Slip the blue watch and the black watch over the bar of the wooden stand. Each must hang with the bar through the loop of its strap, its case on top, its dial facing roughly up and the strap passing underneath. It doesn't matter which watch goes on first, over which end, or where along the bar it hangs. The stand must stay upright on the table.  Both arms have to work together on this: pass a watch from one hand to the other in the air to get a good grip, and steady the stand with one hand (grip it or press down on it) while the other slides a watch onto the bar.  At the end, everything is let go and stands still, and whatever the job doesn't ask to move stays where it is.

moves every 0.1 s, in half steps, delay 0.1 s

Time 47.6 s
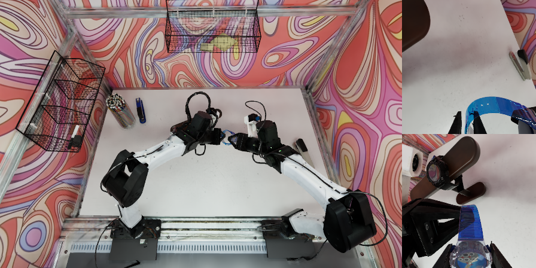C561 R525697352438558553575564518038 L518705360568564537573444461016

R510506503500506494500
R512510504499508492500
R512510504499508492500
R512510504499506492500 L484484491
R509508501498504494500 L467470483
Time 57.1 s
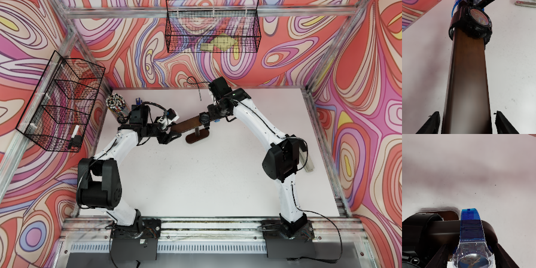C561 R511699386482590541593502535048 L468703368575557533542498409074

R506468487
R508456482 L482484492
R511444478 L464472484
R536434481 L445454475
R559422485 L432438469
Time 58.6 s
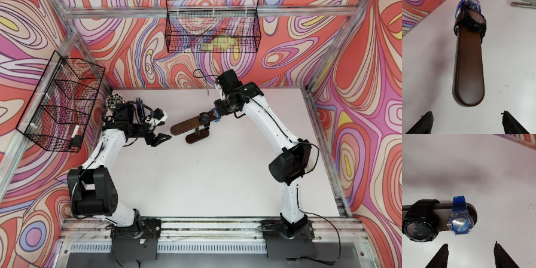C561 R518686383482589543593502535048 L457696363575557533541498409074

R501514502 L500496500
R498514501
R498514501
R498512501
R498512501
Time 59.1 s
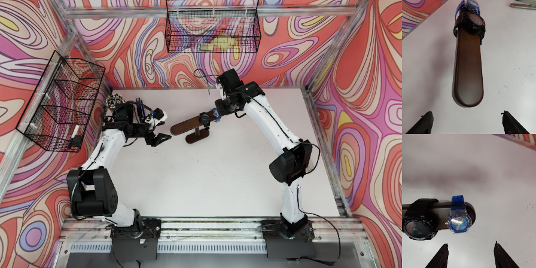C561 R518686383482589542593502536048 L457695363575557533541499409074

R498512501
R498512501
R499512503
R498512501
R498508501
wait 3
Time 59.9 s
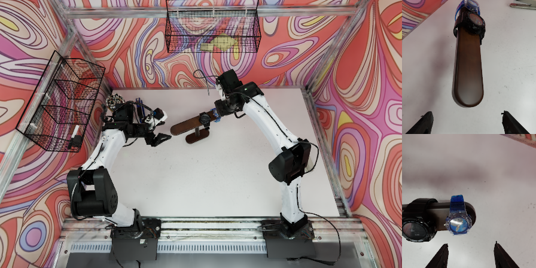C561 R518688383482589541593502536048 L457695363575557533541499409074

hold
hold
hold
hold
hold
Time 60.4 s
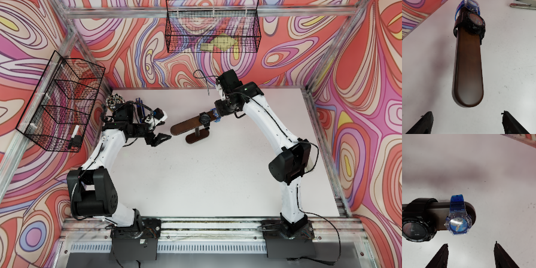C561 R518688383482589541593502536048 L457695363575557533541499409074

hold
hold
hold
hold
hold
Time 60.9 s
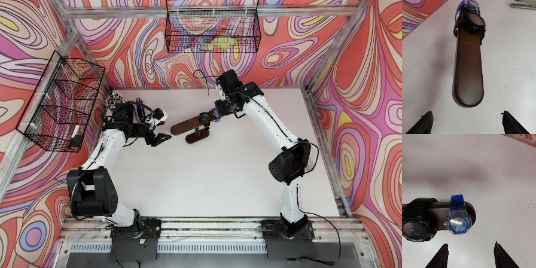C561 R518688383482589541593502536048 L457695363575557533541499409074

done
